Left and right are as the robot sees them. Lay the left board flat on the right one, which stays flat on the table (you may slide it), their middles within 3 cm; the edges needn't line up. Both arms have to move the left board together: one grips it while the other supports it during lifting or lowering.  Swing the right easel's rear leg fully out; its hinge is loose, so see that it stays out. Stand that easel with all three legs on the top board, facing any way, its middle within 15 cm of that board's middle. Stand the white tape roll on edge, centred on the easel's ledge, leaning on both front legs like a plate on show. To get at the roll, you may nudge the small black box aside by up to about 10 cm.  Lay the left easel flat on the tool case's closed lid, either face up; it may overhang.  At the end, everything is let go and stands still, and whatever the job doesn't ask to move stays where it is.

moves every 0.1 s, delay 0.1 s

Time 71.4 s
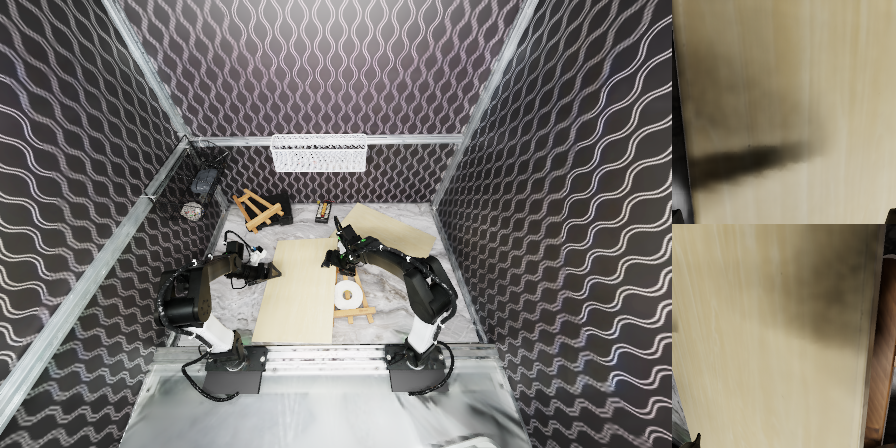C551 R495707360446584510583555490081 L432719358561577520579439495093

R496503509506498515500 L505498497499501494500
R496501508505498514500 L504499497499501495500
R495497507504498511500 L504499497498501496500
R495495505503498508500 L504500497498501496500
R494495502502498506500 L504500497498501496500
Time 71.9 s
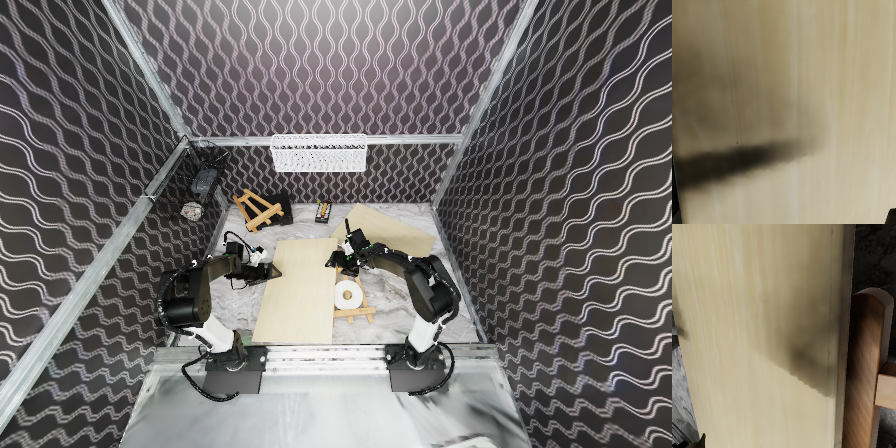C551 R495709363437576514576564493079 L433719358562576520578438494093

R496498499501498504500 L503500497498500496500
R497499498500499503500 L503500497498500497500
R499500498 L503501498
L502501498
L501501499
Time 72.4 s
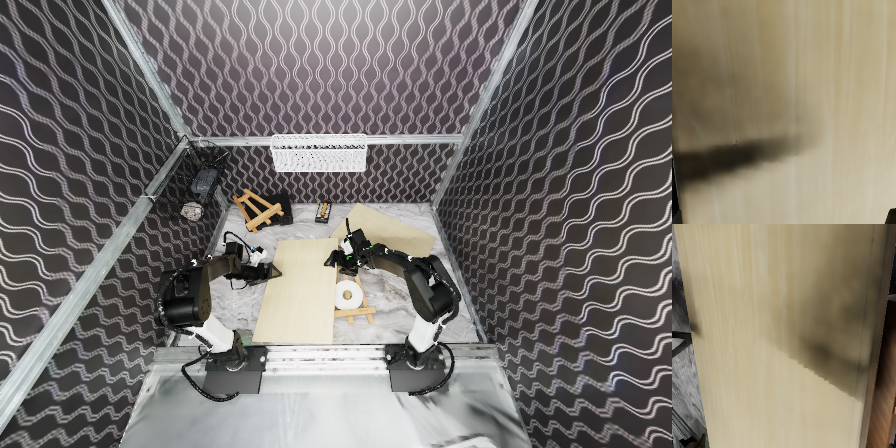C551 R494709362434574513574567495079 L433718358565574519576435494093

hold
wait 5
R501501499 L500501500500500500500
R501502498500500501500
R501503498501501504490 L500501500500500498500
R500503499502502507490 L500500500500500496500
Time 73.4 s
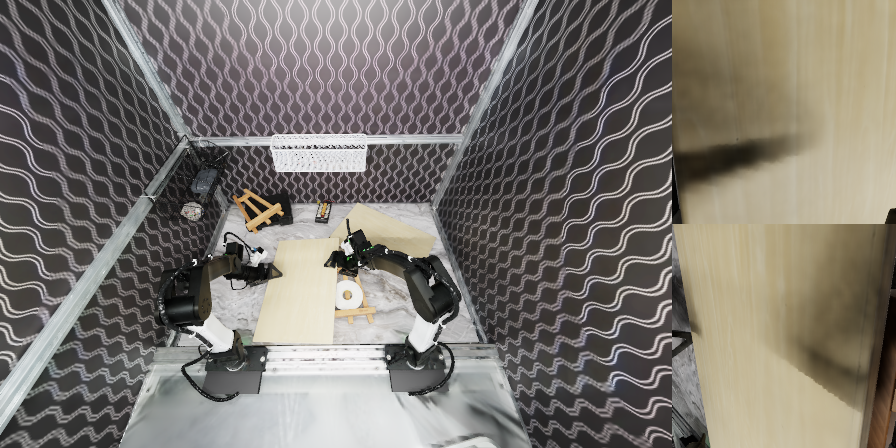C551 R495710362434574513574567494075 L434719357565573518575434495093

R497501501505504513486 L501500500500500495500
R493498504507506518491 L501499500500501495500
R490494507509507521487 L502497500501501494500
R487489511510507523492 L502497500501501494500
R484481515511507522488 L502497500501501492500
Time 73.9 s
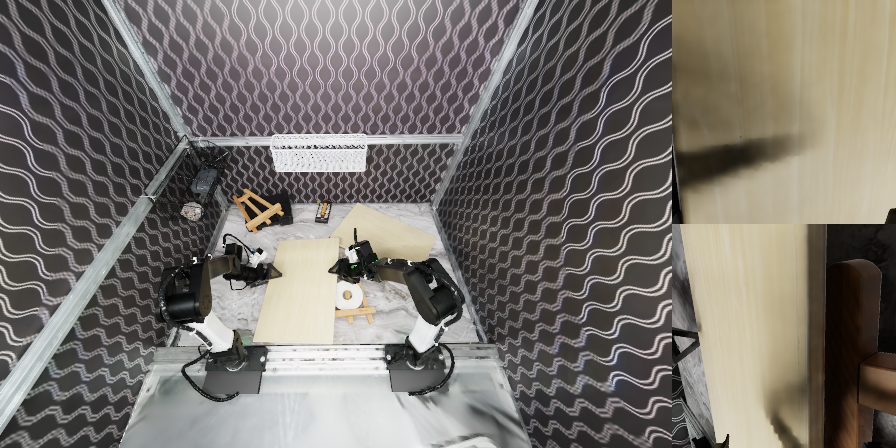C551 R496715359424562520562578492054 L434719357569570518572430496093

R483477517511507521492 L501496500501501491500
R483476517509507518489 L501496500500502490500
R484478514507506517493 L501496499500502490500
R482475515507506517491 L501496499501502490500
R480471515509505517494 L501496498501502489500
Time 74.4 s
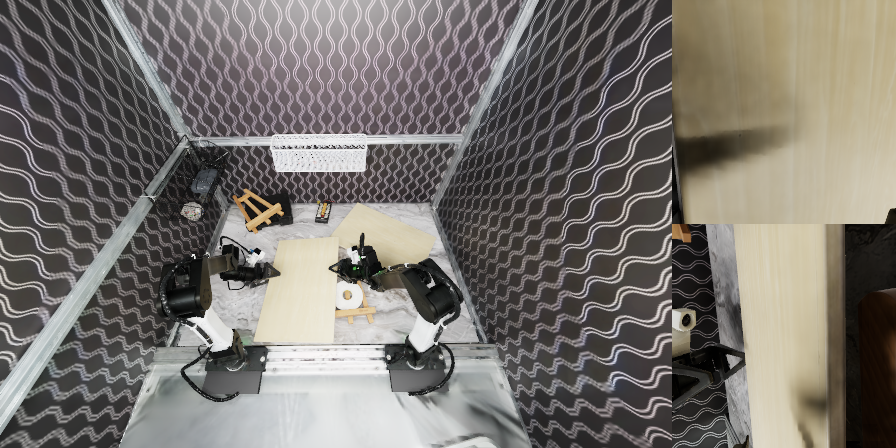C551 R494711362417547532546588491038 L433718357576563517564423498093

R480474512508503514479 L502497498501502491500
R482477509507502511482 L503497498501502493500
R486483507506501508473 L503498498501502496500
R489488505505501506482 L503498498501502497500
R491494504503501504491 L503498498
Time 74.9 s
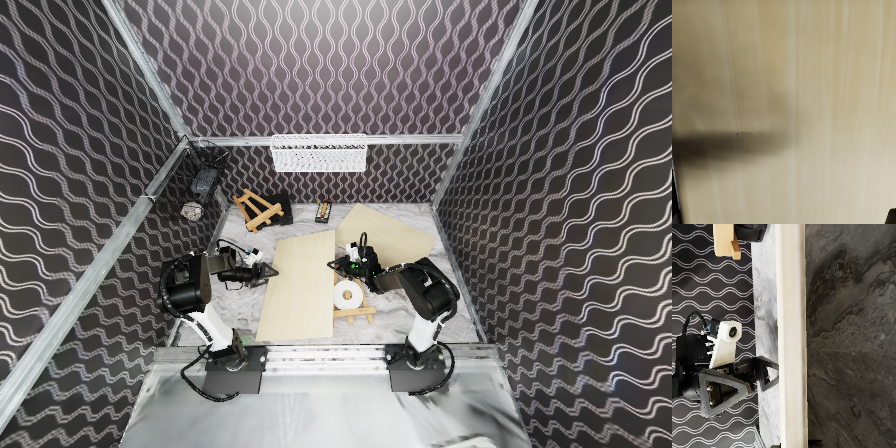C551 R490704365413534536536593498009 L432718358580558517559419497093

R493501502499501502492 L503498498
R494502502499501501492 L503499498
R494503503499501501492 L503499498
R494502502 L503499498
R494502502 L503499498
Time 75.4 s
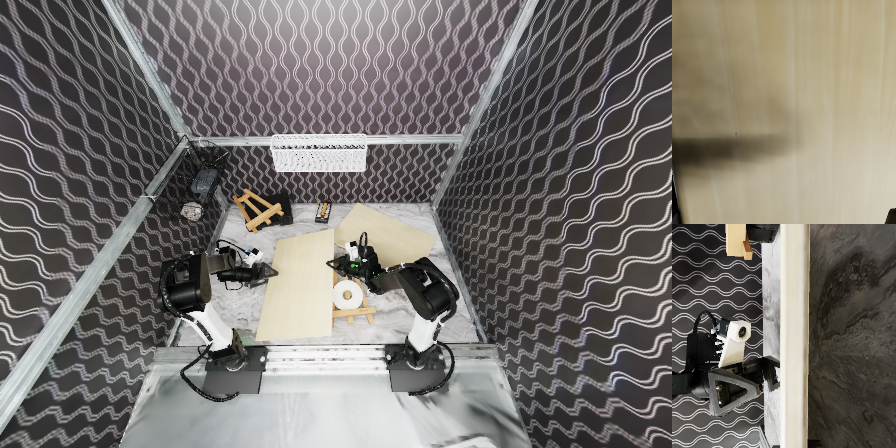C551 R490704365413533537535594499009 L432718358580557517559419496093

R494502502 L503499498
R494502502 L503499498
R494502502 L503499498
R494502502 L503499498
R495499502499501502492 L503498496
R496497502500501503492 L502498494499499498500
R498492502501500506492 L501498490499498498500
R499487502502500509492 L499498486499497498500
R501482503502500511492 L499498483499497498500
R501477504503499513492 L499497482499496499500
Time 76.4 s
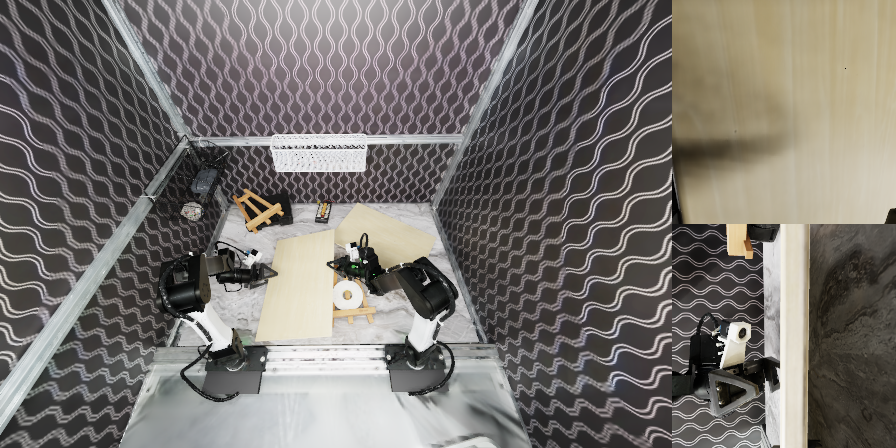C551 R490705364412531536533594499009 L432717355581555519556418496093

R501471506504499514492 L502495487500497500500
R501467507506499515492 L504493491501497501500
R499466505508498514492 L505492500502497502500
R496467503509497512492 L507492505504497502500
R495471502508496510492 L508494510504496502500
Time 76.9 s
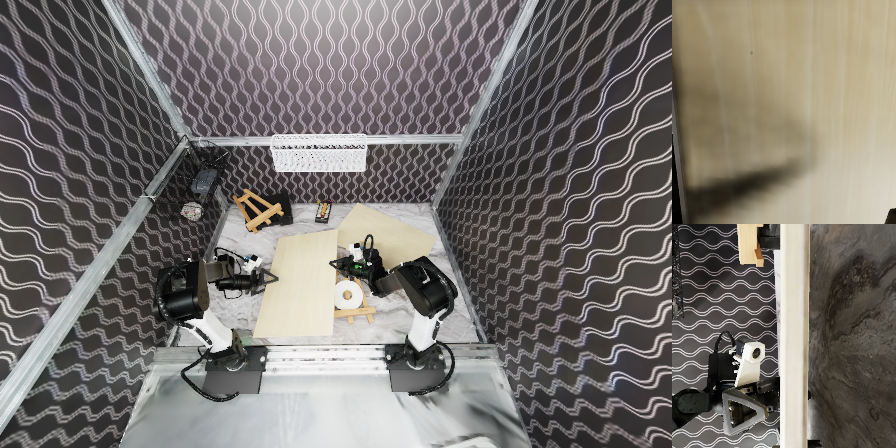C551 R492703365411526538526596496009 L435716350584552519553415500093

R496473502507496509492 L508496513505496502500
R500474504507496509492 L508489516505495501494
R504474507507496510492 L507482518506494500494
R509472510506495511492 L508472519506493499492
R512471511506495512492 L508467518506492498495
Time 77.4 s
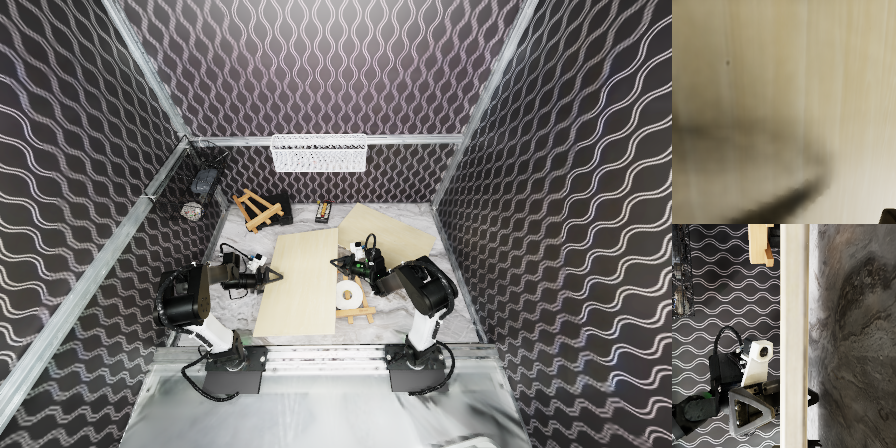C551 R495702366410523538523597496009 L441712352585549521550413501086

R512470511506494512492 L509464517506492497491
R512471512507494511492 L509462517505492496494
R512473512506493511492 L509460517505492495491
R512474513506494510492 L510458518506492494494
R513475515506494510492 L510458521507492493490
